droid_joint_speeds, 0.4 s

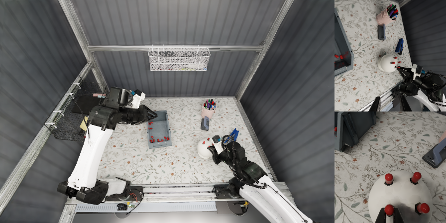R joints 27 25 22 -31 -3 -4, 199 -190 138, 71 42 -57, 53 -85 3, 9. L joints -18 75 103 -73 35 -29, 249 126 386, 37 -72 -58, -22 -68 70, 26. Camera -139 62 887, 64 0 -77, -2 -100 -1

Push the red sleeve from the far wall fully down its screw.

[0.03, 0.03, 0.03, -0.03, 0.04, 0.02, 0.76, 0.00, 0.00, 0.00, 0.00, 0.00, 0.00, 0.74]
